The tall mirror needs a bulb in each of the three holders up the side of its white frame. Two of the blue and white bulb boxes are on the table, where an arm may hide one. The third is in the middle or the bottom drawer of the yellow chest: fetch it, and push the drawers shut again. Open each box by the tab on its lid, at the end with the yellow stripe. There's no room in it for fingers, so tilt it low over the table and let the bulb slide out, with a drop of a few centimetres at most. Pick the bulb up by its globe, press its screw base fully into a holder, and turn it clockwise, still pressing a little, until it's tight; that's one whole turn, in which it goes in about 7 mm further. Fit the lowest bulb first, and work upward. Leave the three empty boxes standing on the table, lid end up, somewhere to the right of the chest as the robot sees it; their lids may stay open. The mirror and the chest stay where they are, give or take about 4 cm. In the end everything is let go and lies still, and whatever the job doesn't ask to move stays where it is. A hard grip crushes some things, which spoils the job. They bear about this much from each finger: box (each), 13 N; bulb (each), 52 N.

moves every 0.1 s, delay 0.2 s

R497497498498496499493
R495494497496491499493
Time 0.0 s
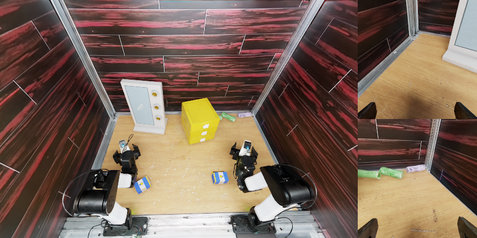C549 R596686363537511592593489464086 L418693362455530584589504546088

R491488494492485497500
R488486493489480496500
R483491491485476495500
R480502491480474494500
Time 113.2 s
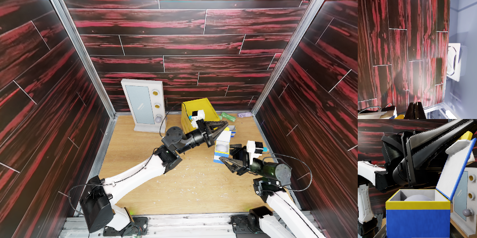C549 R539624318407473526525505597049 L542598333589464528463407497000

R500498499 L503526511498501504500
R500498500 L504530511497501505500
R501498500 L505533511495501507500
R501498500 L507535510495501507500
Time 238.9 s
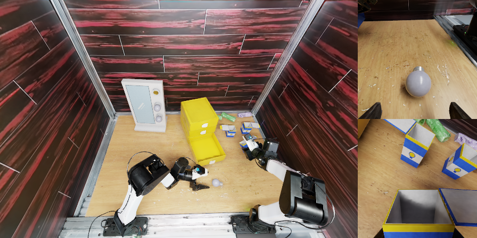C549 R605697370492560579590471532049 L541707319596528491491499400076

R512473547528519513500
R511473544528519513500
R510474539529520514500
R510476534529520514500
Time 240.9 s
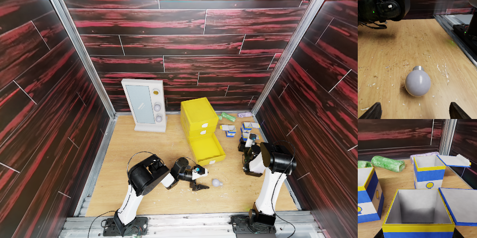C549 R612705388519519596598499481049 L541707319596528491491499400076

R496511495
R496511496
R496511497
R496510497
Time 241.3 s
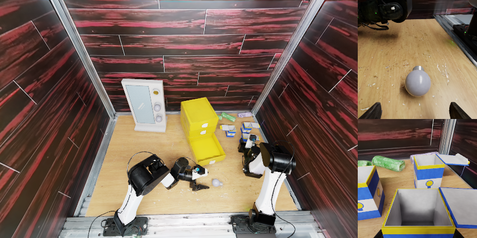C549 R612706387519518597598499481049 L541707319596528491491499400076

R496510497
R496509498497500501500
R496509498497500501500
R497509498496500501500
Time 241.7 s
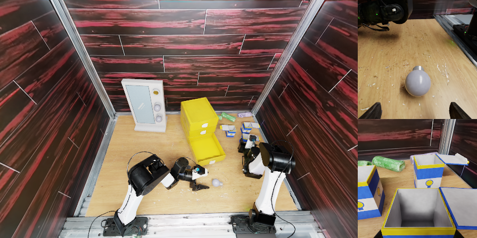C549 R612706387519517597598499480049 L541707319596528491491499400076

R497509499497499501500
R498508499497499501500
R498507499497499501500
R498506499497499501500
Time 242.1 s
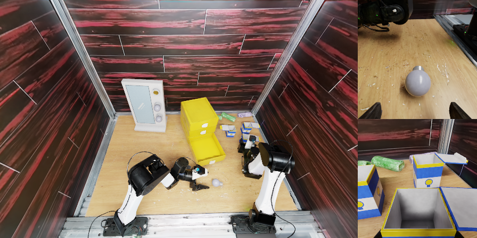C549 R612706386520517596598499480049 L541707319596528491491499400076

R498506499497499501500
R498506500
R498506500
R498506500
R498505500
R498505500
R498505500
R498505500
R498505500
R498505500
R498504500
R498504500
R498504500
R498504500
R498504500
R498503500
R498503500
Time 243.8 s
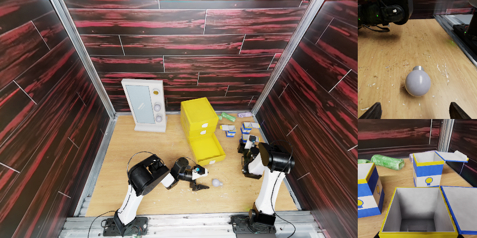C549 R612707386520519596598499480049 L541707319596528491491499400076

R498503500
R498503500
R498503500
R498502500
R498502500
R498502500
R499502500
R498501500
R498501500
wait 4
R499500501500499500520
R499500501500499500520
R501489503505500499511
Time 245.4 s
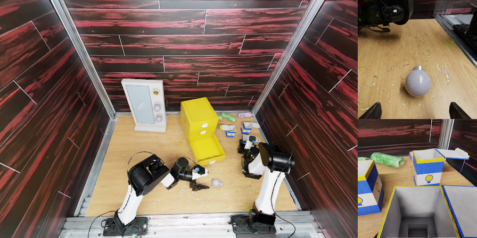C549 R611711385519525595598500481057 L541707319596528491491499400076

R505472507511502498500
R504470503511502498500 L505502499
R504468499511501498500 L510504497501501500500
R502464492511501498500 L518507495501502500500
R501460487511501497500 L524511495500503500500
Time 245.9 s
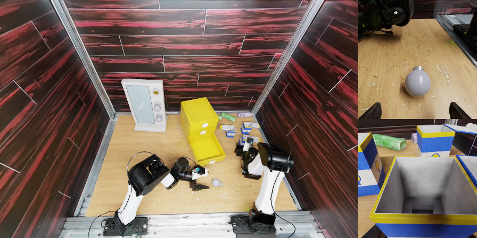C549 R610715383518530594598500482068 L542707318596528491490499400076

R501457487512502497500 L524514496
R502456491513502497500 L521514498
R503458494513502497500 L517512499
R503462499513501497500 L511509501
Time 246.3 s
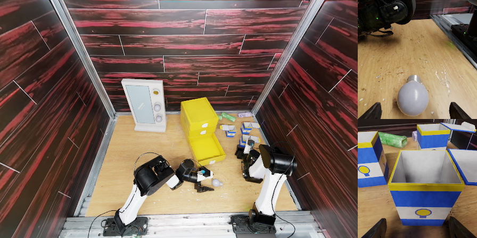C549 R609713377517532593598500482068 L549710316595528487487500401076

R503463500513501497500 L509508502
R504463500512502496500 L508507502
R504463499512501496500 L509507501
R504462500513501496500 L510507500
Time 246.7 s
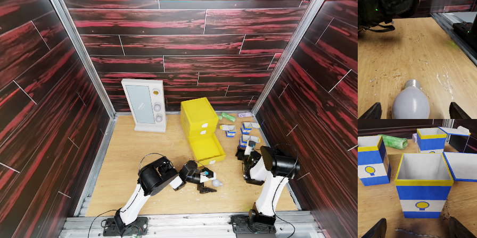C549 R608711374517532593598500482068 L552712316595529488487500401076

R504465500512501497500 L510507501
R503467499511501497500 L510508501
R504466501512502497500 L507506502
R505467503512502497500 L504505501
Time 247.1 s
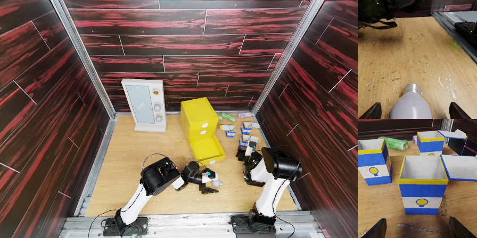C549 R608708372517531594598500482068 L555713315595529488487500401076

R505471505511502497500 L502503501
R505471505511502497500 L502503502
R505471505511502497500 L502503501
R505471505511501497500 L502503501
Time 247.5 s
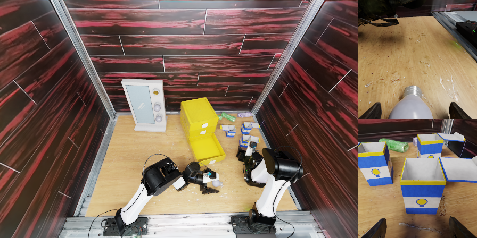C549 R608708372517530594598500482068 L556713316595529488487500401076

R504473505510501497500 L501503501
R504479504508501497500
R502486502506501498500
R503493501503501498500
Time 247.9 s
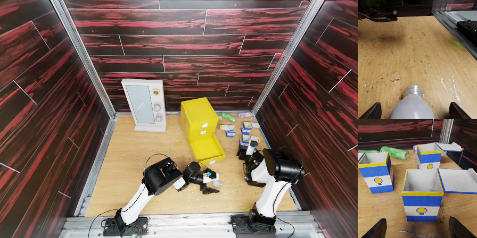C549 R608702373517523596598500482068 L556714316595528488488499401076

R502497500
R502501500
R501502500
R501502500
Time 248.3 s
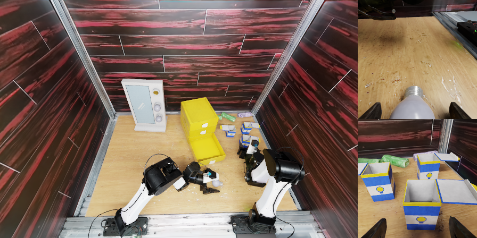C549 R608700374518520596598500482068 L556714316595528488488500401076

R500502500
R500502500
hold
hold
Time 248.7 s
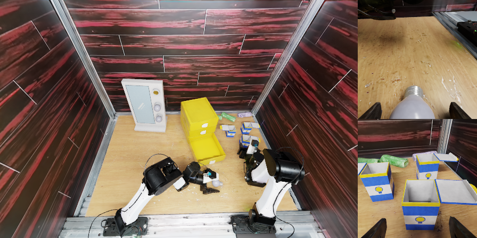C549 R608700374519520596598499481068 L556714316595528488488500401076

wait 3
L500500500500500500460
L500500500500500500460
L500500500500500500476
L500500500500500500494
L500500500500500500494
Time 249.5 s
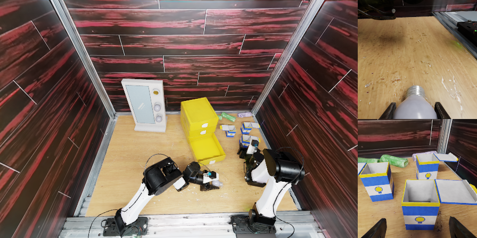C549 R608700374519520596598499481068 L556714316595528488488500401041

L500500500500500500494
R499496496 L500492500500500500504
R498492491500499501500 L500484500
R491485483497494503500 L497474504502494500500
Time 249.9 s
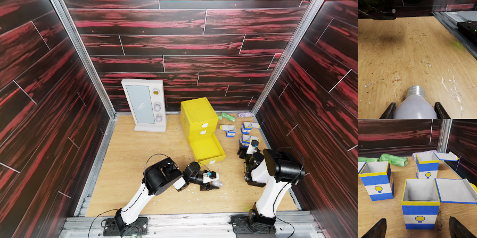C549 R608701373519521596598499481068 L556714316595528488488500401041

R483481478495490505500 L493463507504487500500
R474483476493488506500 L485456514506482499500
R467494476490487506500 L479456521507480499500
R467508478487488506500 L478466524506481500500
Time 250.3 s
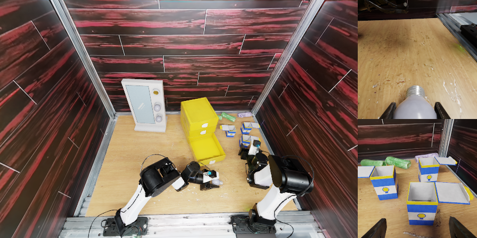C549 R605690368513520597599501487068 L554705317596528499498504400041

R465516479485489505500 L474472528505482501500
R464516479485490505500 L470474530504483501500
R462515478486490504500 L465473533504482501500
R473514483489493504500 L473478525503487501500
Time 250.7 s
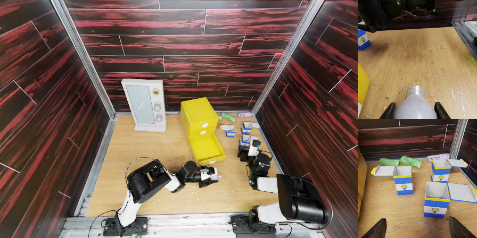C549 R597689363504528596600502496068 L549698323595528513512509401041

R475516482488495503500 L474478522503488501500
R475517481488496503500 L471479523503488501500
R469513479488495502500 L465477527504486501500
R479511483491497502500 L472480521504489501500
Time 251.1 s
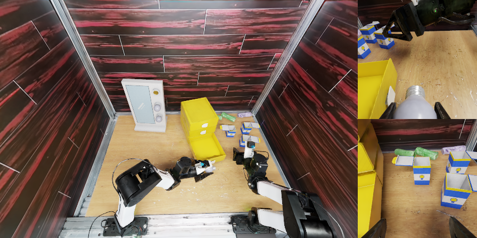C549 R586690358494536593600504505068 L541691332592527528526512404041

R481514483490498501500 L473479520504490501500
R479517482489498500500 L470481520504490502500
R472515479488497500500 L464478525504488502500
R482511484491499500500 L471481519504490501500
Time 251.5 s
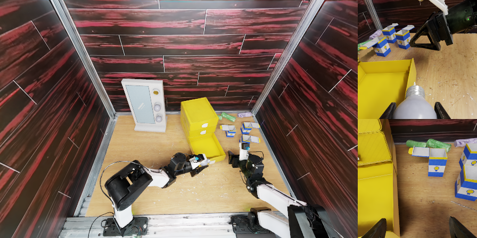C549 R577691353488542590599504511068 L533685339589525538536514408041

R484512485491500499500 L472481518504491501500
R483513485491500499500 L470483518503491502500
R475512482490498499500 L465480522503489502500
R484506488493499500500 L471482518503491502500
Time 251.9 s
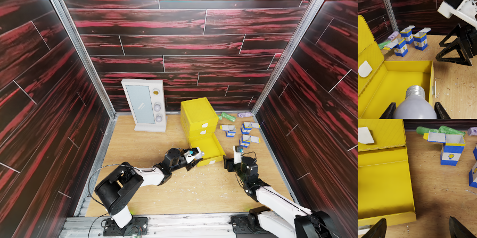C549 R570696347485551585599503515068 L526679346585524548545517412041

R486506489493500499500 L472481517504491502500
R484506490493500499500 L471480518504491502500
R476508487492498498500 L466473524505489501500
R484505491494500499500 L473474519505491500500
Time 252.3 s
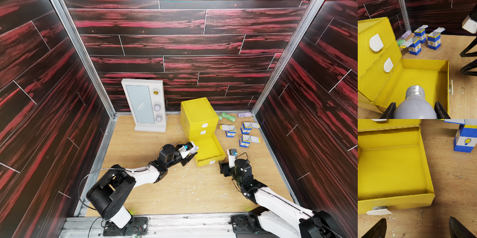C549 R563699342483558580598502520068 L518675352579524556553519417041

R488508493493501498500 L474471518505491500500
R488510493493501498500 L473470520506491501500
R483512492492499498500 L467466525506489501500
R487507495494500499500 L473469520506491500500
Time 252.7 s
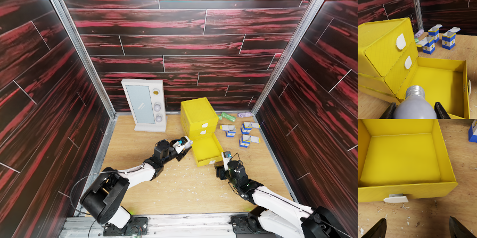C549 R559702339483564575598500522068 L511671358575523562559520422041

R489506500494500499500 L474470518506491500500
R488506503493500498500 L473471518505491501500
R485509504492498497500 L467466523506489501500
R487507502494498498500 L473467518506491500500
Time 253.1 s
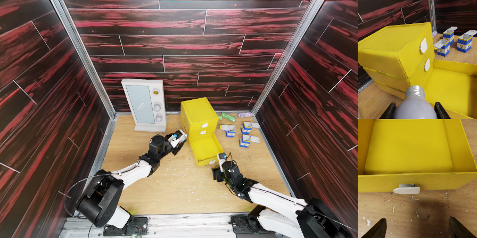C549 R555706338483570570597499525068 L504666365568522570566522428041

R491504506495499500500 L473467516507491500500
R491502510496499500500 L471468517506490501500
R490501515496498501500 L465465522506488501500
R491501511497498501500 L472467517506491500500
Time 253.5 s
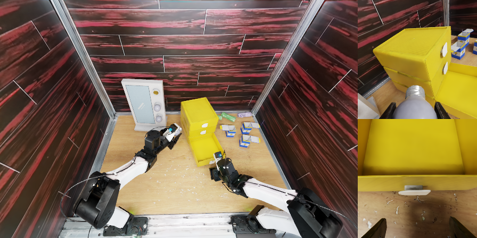C549 R553708339484574565596497526068 L496660371562519576572525435041

R493501512 L473466515506490500500
R493501513 L472467516506490501500
R492500517 L466463521507488501500
R492497515 L471467516507490501500
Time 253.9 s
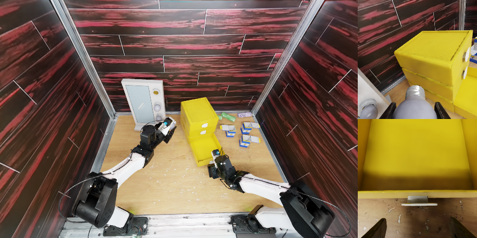C549 R551710342484577562596498527068 L489654378554517582578526443041

R493495511501499502500 L472470516506489501500
R494495508501499503500 L472474518504488501500
R495496506 L466469524505485501500
R495496505 L471476519504488501500
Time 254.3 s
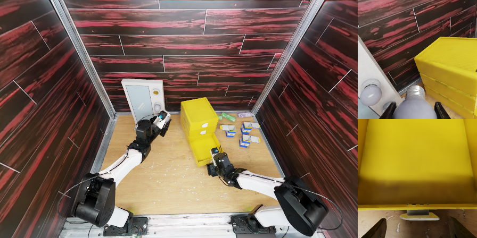C549 R551710344484577562596498527068 L480644385544511589584529455041

R495496505 L472481520503487502500
R496497505 L472483522503485502500
R497498503 L471480524504484502500
R499499502 L471480524505483502500
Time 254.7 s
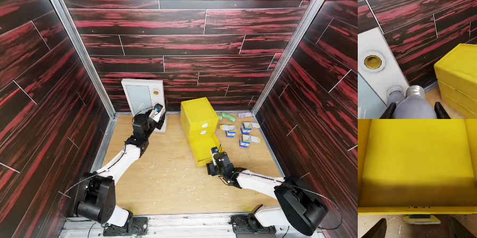C549 R550709345483576562596499528068 L474638392533507594589531467041

L474482521505483501500
L478485519504484501500
L481486515504486501500
L486486512504489501500
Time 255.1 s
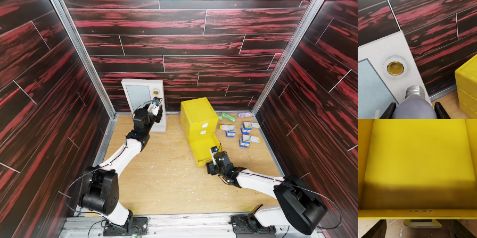C549 R549709346482576562596500528068 L468635399519505598593532480041

L489487511504492501500
L492488510504494501500
L493489509504495501500
L494488508504495501500
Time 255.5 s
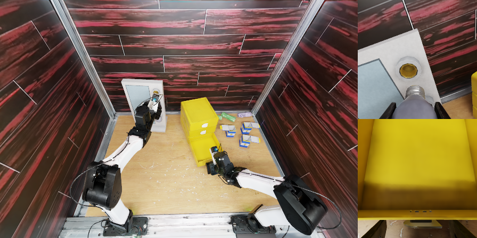C549 R549709346482576562596500528068 L466635403512505599594532487041

L495486508505496501500
L496485507505496501500
L496486504504497501500
L497487501504498501500
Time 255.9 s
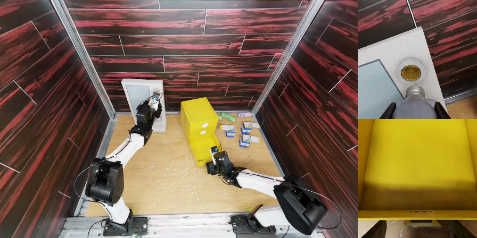C549 R549709346482576562596500528068 L465635406509504600594533490041

L497487499504499501500
L498487499504499501500
L498488499503499501500
L498488499503499501500
L498489499503499500500
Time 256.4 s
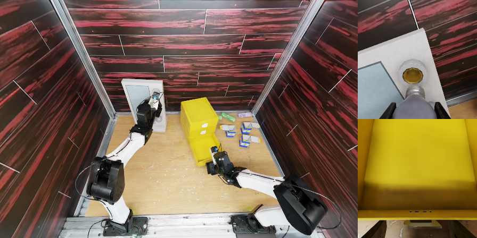C549 R549709346482576562596500528068 L465634407508503600594533491041

L498491499
L498493499
L499495499
L499496499
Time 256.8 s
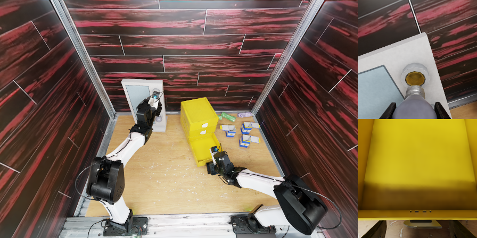C549 R549709346482576562596500528068 L465633407508502600594534492041

L499497499
L499497499
L499497499
L499497499
L500497499
L500498498
L500498498
L499498499
L499498499
L500498499
L500498499
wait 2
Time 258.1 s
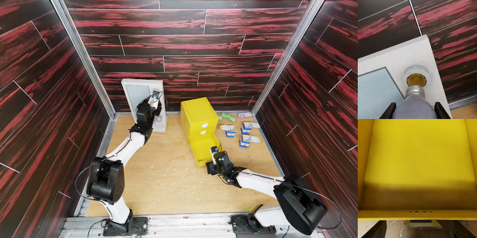C549 R549709346482576562596500528068 L465632406508501600594534492041

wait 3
L501503502
L501503505
L501503508
L501504511
L503510513499501501500
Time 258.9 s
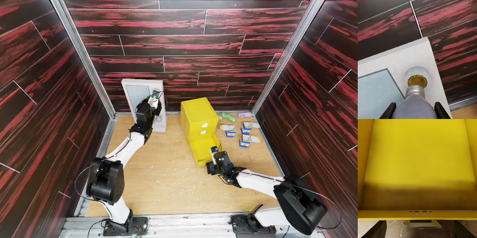C549 R549709346482576562596500528068 L465630406508499600594534493041

L503517512
L503522511496501501500
L503521509496501501500
L503519508497501501500
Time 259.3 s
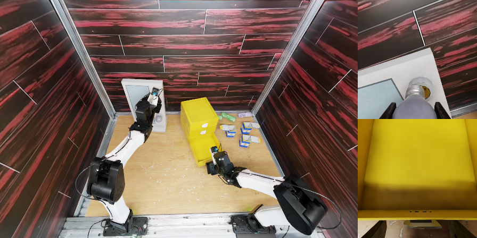C549 R549709346482576562596500528068 L465628408508497600594533494041

L503519508497501501500
L502519508497501501500
L502517507497501501500
L502510504
